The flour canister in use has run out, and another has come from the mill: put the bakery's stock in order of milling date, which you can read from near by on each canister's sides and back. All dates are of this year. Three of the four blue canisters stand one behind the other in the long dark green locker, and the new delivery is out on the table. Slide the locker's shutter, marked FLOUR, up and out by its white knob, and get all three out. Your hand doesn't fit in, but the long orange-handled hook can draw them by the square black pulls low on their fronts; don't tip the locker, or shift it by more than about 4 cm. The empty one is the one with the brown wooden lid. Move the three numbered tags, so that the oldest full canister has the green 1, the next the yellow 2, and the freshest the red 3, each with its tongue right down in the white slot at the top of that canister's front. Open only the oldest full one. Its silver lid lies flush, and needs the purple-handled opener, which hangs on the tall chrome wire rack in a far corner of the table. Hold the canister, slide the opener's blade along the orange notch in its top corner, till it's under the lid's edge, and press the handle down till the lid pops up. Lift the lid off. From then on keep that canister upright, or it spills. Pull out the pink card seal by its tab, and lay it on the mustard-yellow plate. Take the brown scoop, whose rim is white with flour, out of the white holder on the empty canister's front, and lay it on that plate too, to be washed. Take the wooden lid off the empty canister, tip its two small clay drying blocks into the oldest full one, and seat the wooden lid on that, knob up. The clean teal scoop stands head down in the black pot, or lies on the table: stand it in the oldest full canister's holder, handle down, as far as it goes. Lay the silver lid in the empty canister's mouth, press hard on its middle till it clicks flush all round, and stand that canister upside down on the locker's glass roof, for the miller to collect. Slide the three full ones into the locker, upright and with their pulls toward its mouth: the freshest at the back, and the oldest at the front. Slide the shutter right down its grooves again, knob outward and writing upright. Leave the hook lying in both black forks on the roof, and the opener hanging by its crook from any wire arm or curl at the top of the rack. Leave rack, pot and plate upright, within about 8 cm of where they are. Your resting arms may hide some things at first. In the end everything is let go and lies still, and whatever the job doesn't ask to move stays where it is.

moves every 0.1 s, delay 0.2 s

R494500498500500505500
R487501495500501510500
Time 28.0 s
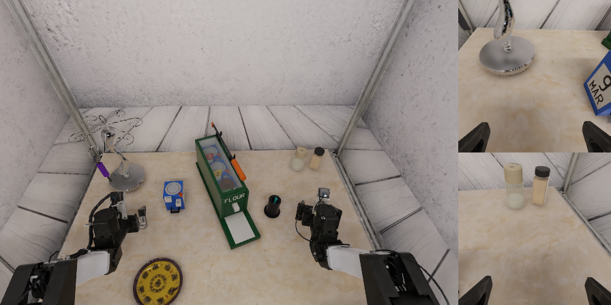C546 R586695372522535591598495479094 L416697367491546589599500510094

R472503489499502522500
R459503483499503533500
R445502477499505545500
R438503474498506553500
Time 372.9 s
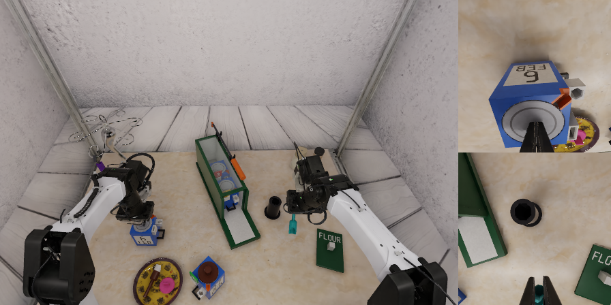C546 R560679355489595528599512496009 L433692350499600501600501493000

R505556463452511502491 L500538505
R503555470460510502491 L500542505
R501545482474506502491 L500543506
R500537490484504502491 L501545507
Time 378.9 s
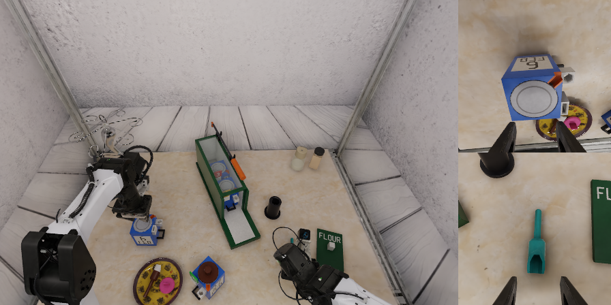C546 R559705324510569571598505482044 L432684350498600498600502493040

R497500502507502500500 L500498501
R497495507507503502500
R497495508506504502500
R497494508506503503500
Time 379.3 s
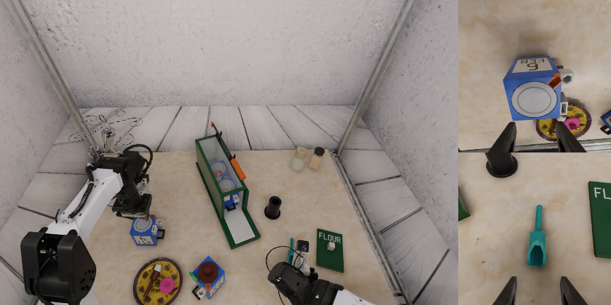C546 R559707321510566574599502484044 L432683350498600499600502493040

R497495508506503502500
R497495507505502502500
R498497504503502502500
R498498502
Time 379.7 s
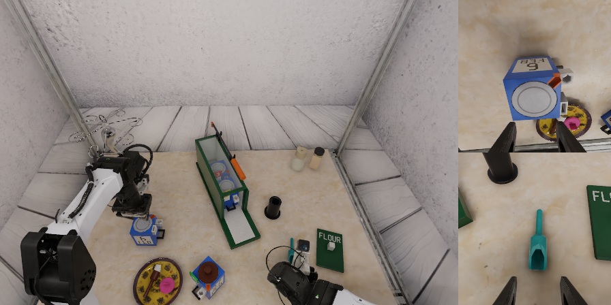C546 R559706323511564576598504482044 L432683350498600499600502493040

hold
hold
hold
hold
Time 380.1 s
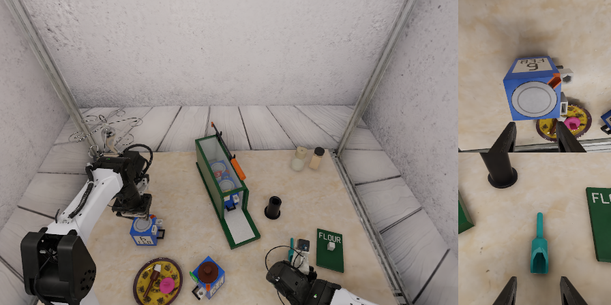C546 R558706323511563577598505481044 L432683350498600499600502493040

R499502504 L506498494503502498540
R499505508501499500500 L511496488506505497540
R498508517502498502500 L524491474513511494535
R497511522503497502500 L537486464519517491515
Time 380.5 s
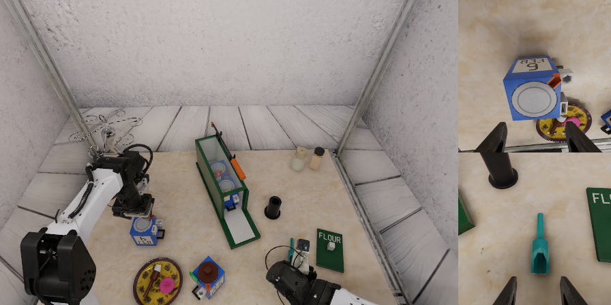C546 R558705324511562578598507481044 L433683349498600500600502492079

R498512521502497502500 L550481450523521487508
R495511519501496502500 L556479443526523485500
R494509518501495503500 L559484440526522484500
R493507519502495504500 L560489440525520484500
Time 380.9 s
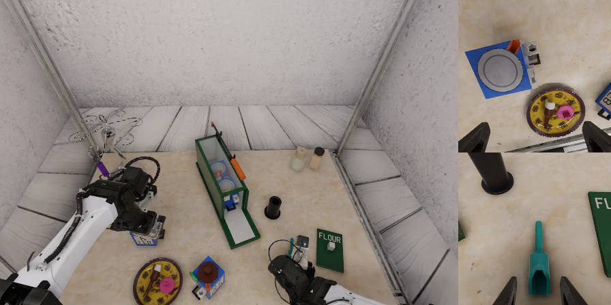C546 R560710329514561578598505479044 L445677332507598519596499471094

R498511512499496502500 L563499451524515483500
R503514504497498499500 L565506461525510483500
R502511500497498499500 L561510477523505483500
R500507499497498500500 L558508488521501482500
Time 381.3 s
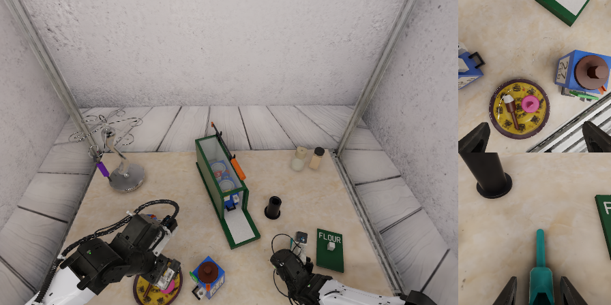C546 R561713333514561578597505478044 L466676309528588537582498442094

R499504500498498501500 L538511494513501488500
R499503500498498501500 L522515490506504495500
R498503500498498501500 L510511494502502498500
R498503500498497501500 L506507499
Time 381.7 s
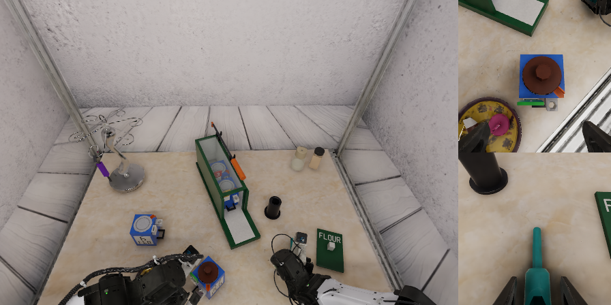C546 R561714333515561578597504478044 L479682302538581545574502433094

R498503500 L505503502501498497500
R498502500 L504503503501498497500
R499502499 L504503503501498497500
L504503502501498497500
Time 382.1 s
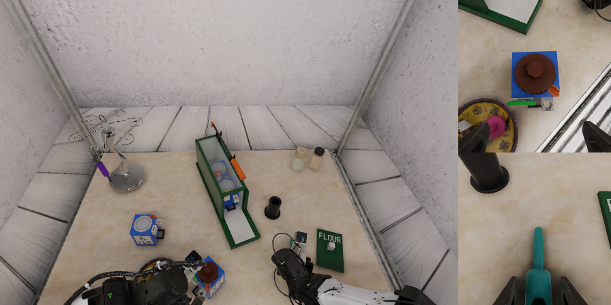C546 R561714333513562577598505480044 L479683301538581544573502432094

L503502502501499498500
L503500501
L502499501
hold
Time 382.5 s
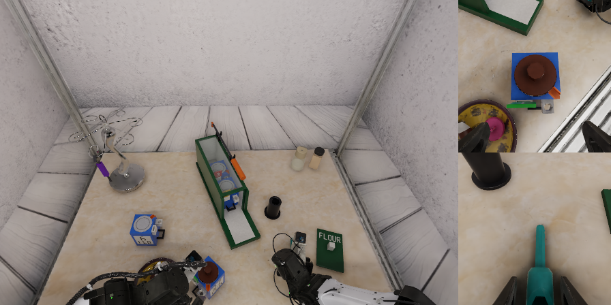C546 R561715333512563577598505481044 L480684301539580545574502433094

hold
hold
hold
R500499500500501500460 L503505502500500500500
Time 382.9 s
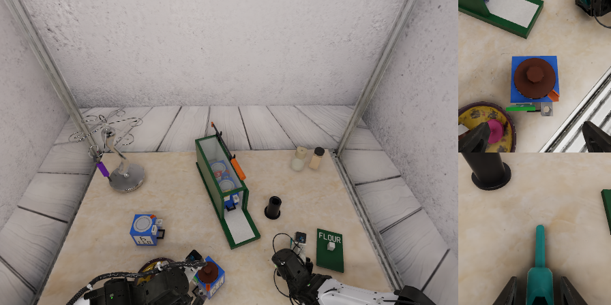C546 R561715333512563577598505481044 L480683302540580546574501433094

R500499500500501500460 L507509504500500499500
R500499500500501500476 L514515509501501497500
R500499500500501500477 L521516514502502495500
R500499500500501500477 L522517516502502495500
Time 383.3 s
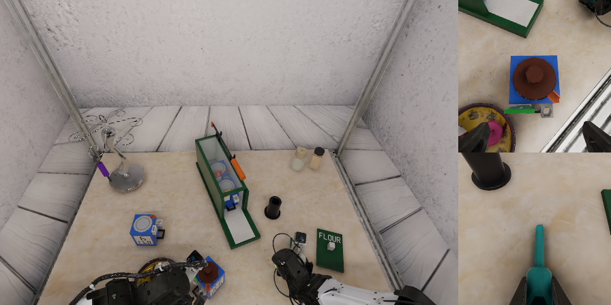C546 R561715333512563577598505481023 L481686302540580546574501433094

R500499500500501500477 L522515516502502495500
L522511515502503494500
L522509514502503494500
L513510510500502498500
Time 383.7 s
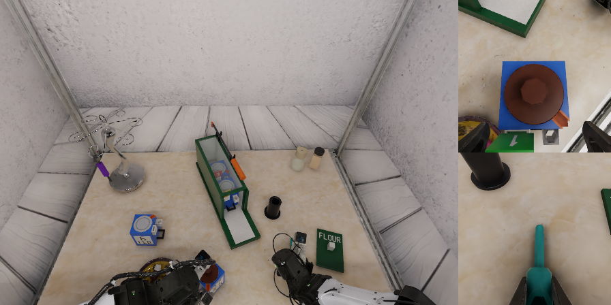C546 R561715333512563577598505480023 L485694307540579547575502434094

L505512506499501501500
L501508503
L500505501
hold
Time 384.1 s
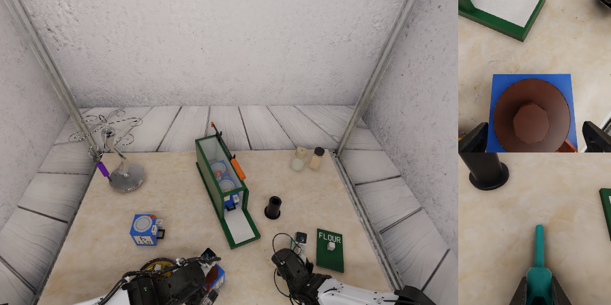C546 R561715333513563576598505480023 L488698309539579547575502434094

hold
hold
hold
R502493499500500499490 L500501501499502500460
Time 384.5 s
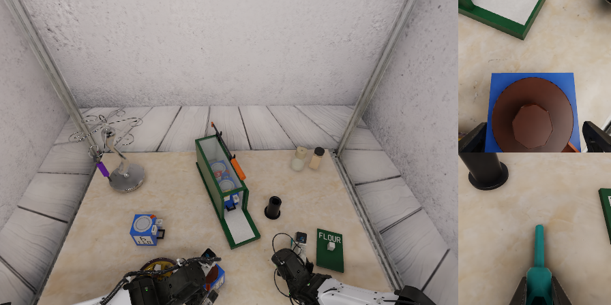C546 R561715333513563576598504480023 L488699309539579547575502434094

R503486497499500498490 L500501500499502500460
R507476493492503500490 L500501499500501500460
R511469489485505502490 L501500499499501500460
R507468488473513515490 L500500499499500500460
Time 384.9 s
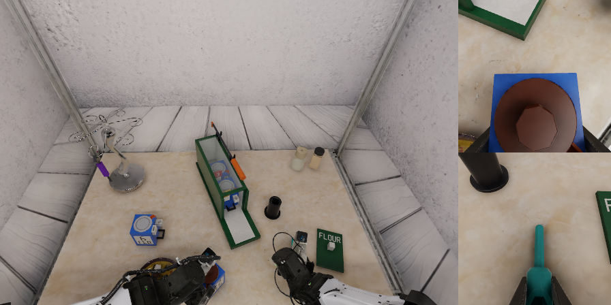C546 R561711333513563576598504479023 L487699310539579546575502433070

R503473484462518528490 L501500499500501500460
R497475486457522536490
R491476486456523540490
R488477487457523541490
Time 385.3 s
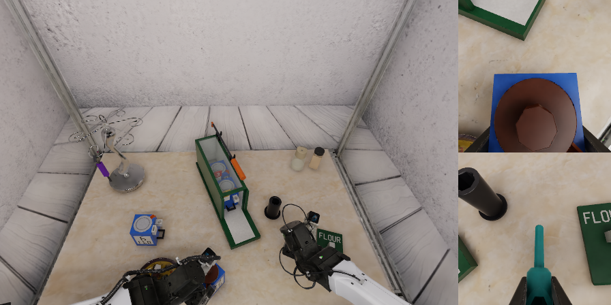C546 R563693338512580559589518458023 L487699310539579546574502433070

R486477490459524541490
R485478492460525542490
R482478494461526542490
R482477497461526542490
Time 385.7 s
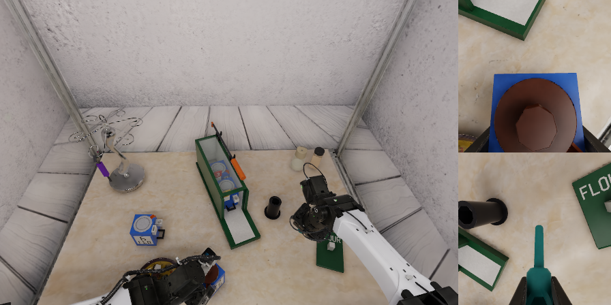C546 R563682345492596528564526428023 L487699310539579546574502433070

R482474498461527542490
R482474504467524540490
R482475508473523538490
R489484505481515526490
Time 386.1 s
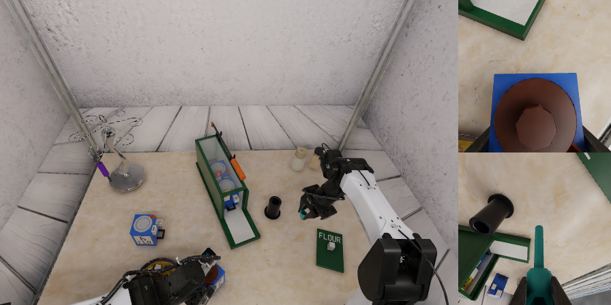C546 R564674353464593504533516407023 L487699310539579546574502433070

R498493503487508515490
R498497497491503508490
R495498494493501506490
R493498491494501506490
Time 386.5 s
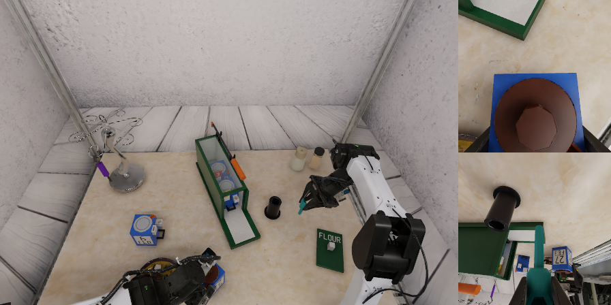C546 R564672358452588499519510402023 L487699310539579546574502433070

R492498491494501506490
R493498492495501506490
R493498492495500506490
R493499492495500506490
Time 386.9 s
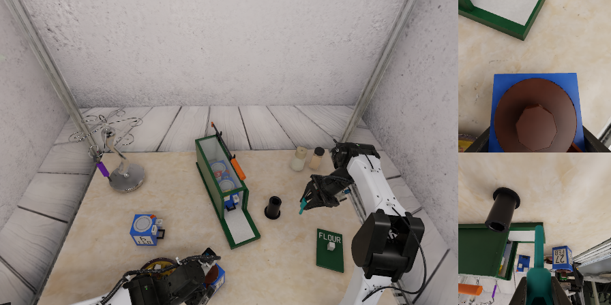C546 R564671357451587498519509402023 L487699310540579546574502433070

R495499492495500505490
R496500492495500503490
R498500491495500502490
R499500491495500501490
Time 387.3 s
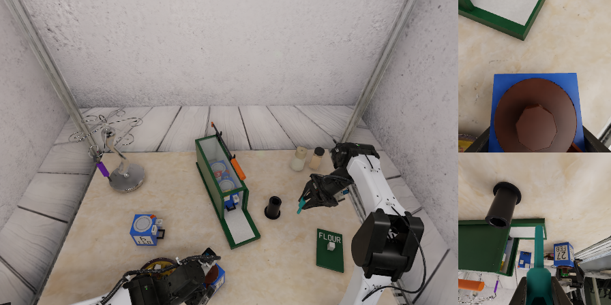C546 R563671358448585498518509402023 L487699310540579546574502433070

R499500490495500501490
R499500490495499500490
R499500490495499500490
R499500490495499500490
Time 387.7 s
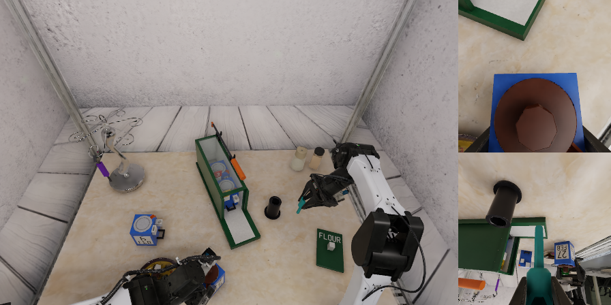C546 R563671358447585498518509402023 L487699310540579546574502433070

R499500490495499500490
R499500490495500500490
R499500490495500500490
R499499491496500500490
R499498492496500500490
R499498492496500500490
R499498492496500500490
R499498492496500500490
R500498492496500500490
R500498492496500500490
R500498492496500500490 L498496499499500501490
R499498492496500500490 L497492498
R499498492496500501490 L498484502499495502490
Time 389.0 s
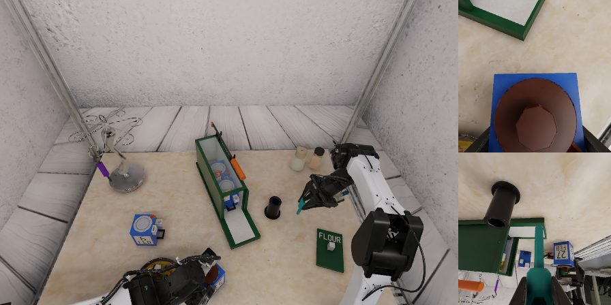C546 R563672358447585497518508402023 L487699310540579546574502433070

R499498492496500501490 L499477506498491503490
R499498492496500501490 L508471527501474500490
R498497492496500501490 L519465548505457495490
R498498492496500501490 L526463561509447493490
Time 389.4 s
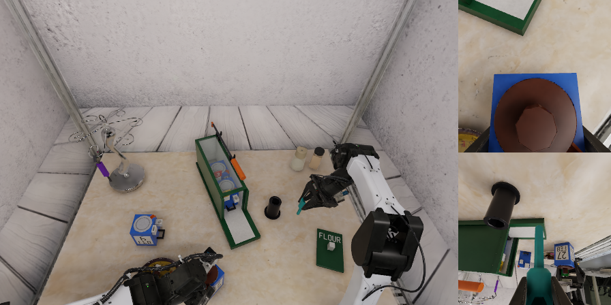C546 R563672358448585497518508402023 L487698309534584542576502436070

R498498492496500501490 L525461567512442493490
R498498492496500501490 L522464562513447495490
R498498492496500501490 L520467556512452497490
R498498492496500501490 L516472551512457499490
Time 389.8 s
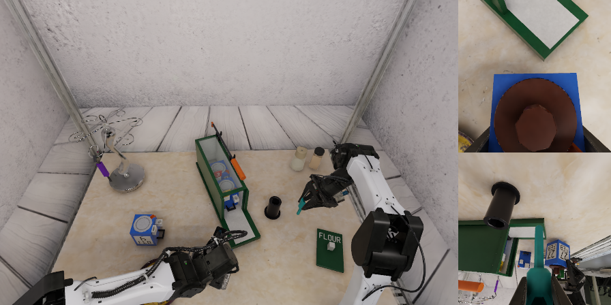C546 R563672358448585497518508402023 L498694324511585551597502475070

R498498492496500501490 L513475548511460501490
R499498492496500501490 L512476550513461502490
R499498492496500501490 L514474558517461502490
R498498492496500501490 L512475562520463502490
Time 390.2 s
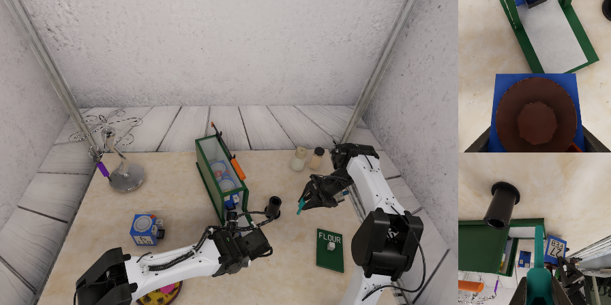C546 R563672358448585497518508402023 L507694331491589545600508505070

R498498492496500501490 L509476565522466502490
R498498492496500501490 L504478565524475500490
R499498492496500501490 L501481565525483498490
R498498492496500501490 L498484562526490497490
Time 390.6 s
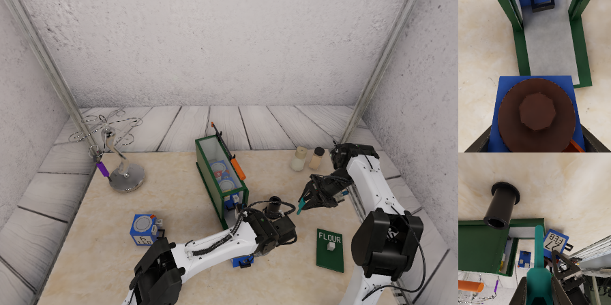C546 R563672358448585497518508402023 L516694338477590538595512530070

R498498492496500501490 L501486564526493496490
R498498492496500501490 L501486562526493496490
R499498492496500501490 L501486561526493496490
R499498492496500501490 L501486561526493496490
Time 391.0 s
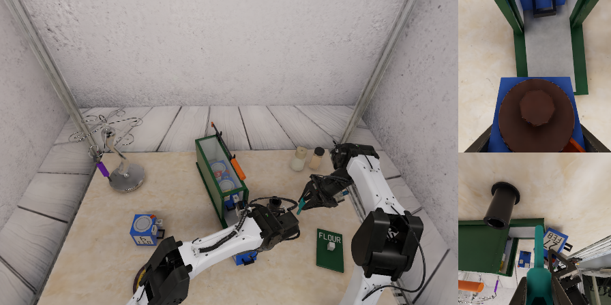C546 R563672358448585497518508402023 L517694339476590537594512532070

R498498492496500501490 L501486561526493496490
R498498492496500501490 L501486560526493496490
R498498492496500501490 L501486560526493496490
R499498492496500501490 L501486560526493496490
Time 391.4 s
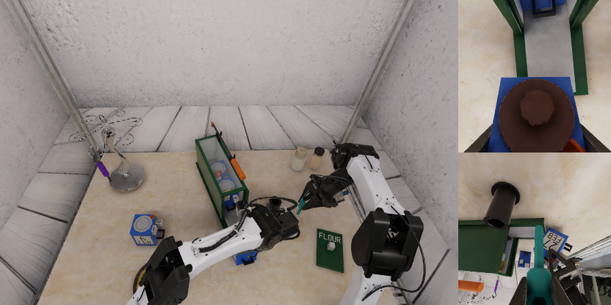C546 R563672358447585497518508402023 L517694339476590537594512531070

R499498492496500500490 L501486560526493496490
R499498492496500500490 L501486560526493496490
R499498492496500500490 L501486559526493496490
R499498492496500500490 L501486559526492496490
R499498492496500500490 L501486559526492496490
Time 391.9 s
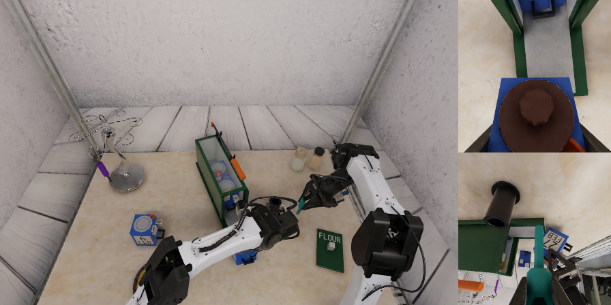C546 R563672358447585497518508402023 L516694340476590538594512531070

R499498492496500500490 L501486558526492496490
R500498492496500500490 L500486556525492497490
R500498492496500500490 L500486554525493497490
R500498492496500500490 L500486554525493497490
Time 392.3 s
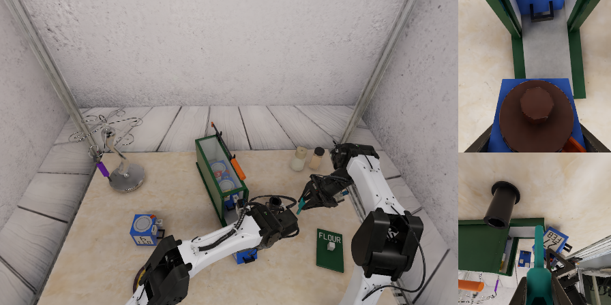C546 R563672358447585498518508402023 L517694341477590538594511531070

R499499491496500500490 L500486554525493497490
R499499491496500501490 L500486554525493497490
R499499491496500501490 L500486554525493497490
R499499491496500501490 L500486554525493497490
R499499491496500501490 L500486554525493497490
R499499491496500501490 L500486554525493497490
R499499491496500501490 L500486554525493497490
R499499491496500501490 L500486554525493497490
R499499491496500501490 L500486554525492497490
R499499492496500500490 L500486554525493497490
R499498492496500500490 L500486554525493497490
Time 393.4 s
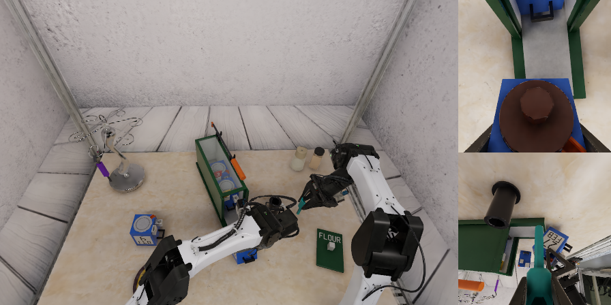C546 R563672358447585497518508402023 L517694341477590538594511531070

R499498492496500500490 L500486554525493497490
R499498492496500500490 L500486554525492497490
R499498492496500500490 L501486548526492497490
R499498492496500500490 L501487541527492497490
R499498492496500500490 L502488527530491497490
R499499493496500500490 L503489512533489497490
R499499493496500501490 L503490497532489498490
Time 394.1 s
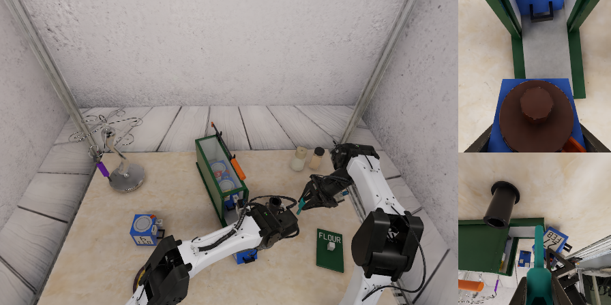C546 R563672357447585498518508402023 L517694340477588541594510532070

R499499493496500501490 L502492483529490499490
R499499493496500501490 L500486484528492501490
R499499493496500501490 L499480487528495504490
R499499493496500501490 L500473490529497507490
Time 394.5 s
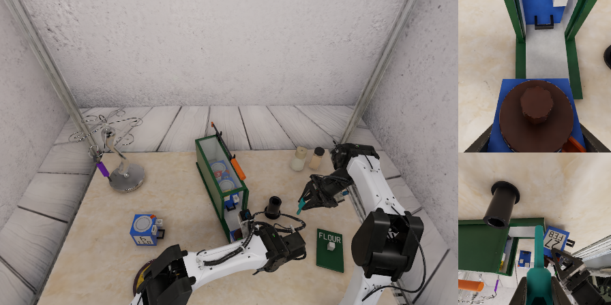C546 R563672357447585498518508402023 L519695335472576559592503539070

R499499492496500501490 L495467496533498511490
R499499493496500501490 L491459503530498513490
R499499492496500501490 L490450506526498512490
R499499492496500500490 L490443514520500511490
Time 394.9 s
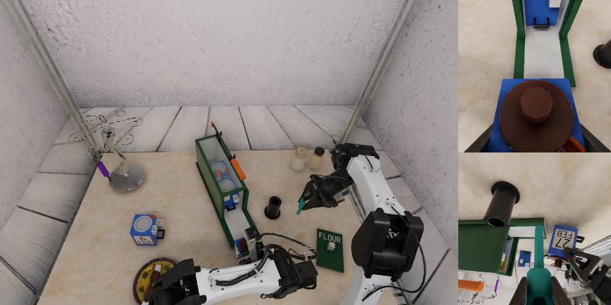C546 R563672357447585498518508402023 L522696328469565569591501540070

R499499492496500501490 L489441519516502511490
R499499493496500501490 L489449532514503509490
R499499493496500500490 L491459543514504508490
R498499492496500501490 L489466553515503507490
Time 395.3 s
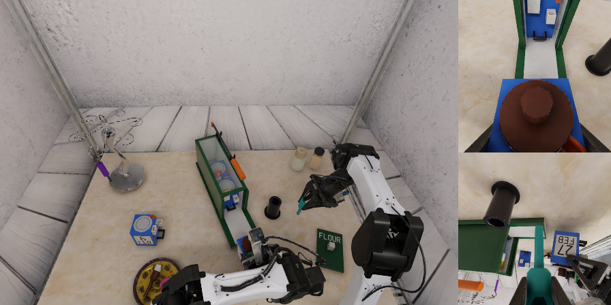C546 R563672357447585498518508402023 L524689329468562572591499541070

R498499492496500501490 L488466558515503505490
R498499493496500501490 L487465555516503506490
R498499492496500501490 L489460551516504505490
R498498492496500500490 L486459540514501504490
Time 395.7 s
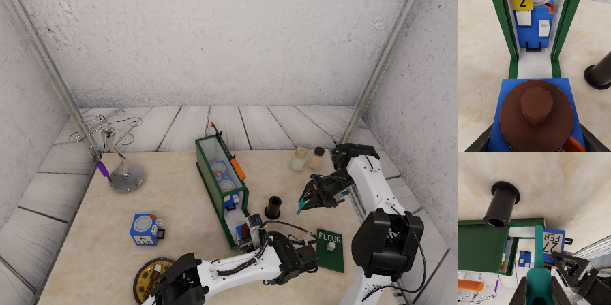C546 R563672357447585498518508402023 L522692342468562572592502539070

R498499492496500500490 L481459531513498504490
R498499492496500501490 L481460520512497503490
R499499493496500501490 L484460513512497503490
R499499493496500500490 L487460509513498503490
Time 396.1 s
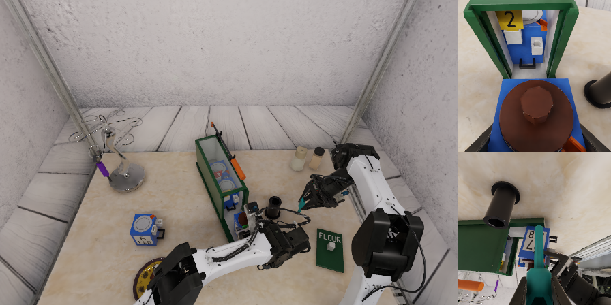C546 R563672357447585498518508402023 L520692351468561573592502538070

R498499492496500500490 L488459508513498503490
R499499492496500501490 L488459508512498503490
R499499493496500501490 L488459508512498503490
R499499493496500501490 L488460508512498503490
R498499492496500500490 L490462509513498502490
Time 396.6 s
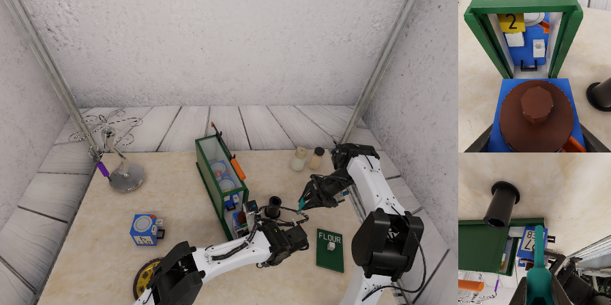C546 R563672357447585498518508402023 L520691351468561573592503538070

R499499493496500500490 L492469509512498502490
R499499493496500501490 L495480509510499502490
R500499493496500501490 L497491507507499503490
R499499493496500500490 L498497505505499503490
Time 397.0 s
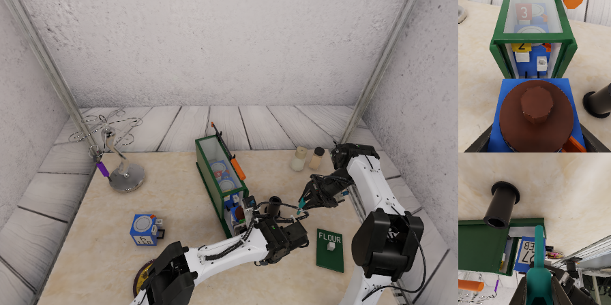C546 R563672357447585498518508402023 L518682352468556577592500539070

R498499492496500500490 L499500503503499502490
R499499492496500501490 L500502502
R500499493496500501490 L501504501
R499499493496500501490 L501506500
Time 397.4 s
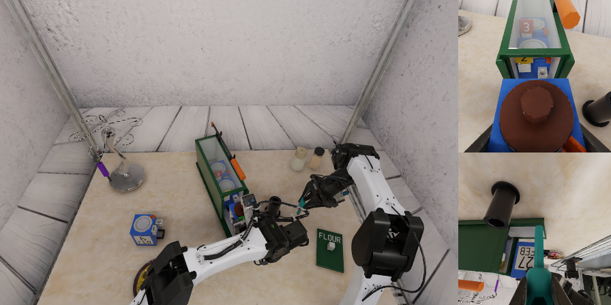C546 R563672357447585498518508402023 L517680353466551579592500539070

R498498492496500500490 L501507500
R498498492496500500490 L500507500
R499499493496500501490 L500507500
R500499493496500501490 L500507500
